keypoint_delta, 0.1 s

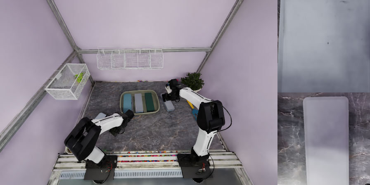R 265 711 508, -4 93 35, 98 -2 18, 89. L -189 771 277, -45 87 19, 46 4 89, 88. Camera 795, 0 77 63, 100 1 0

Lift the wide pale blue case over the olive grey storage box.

R510492499488495505495499513 L494499501502495509499500500
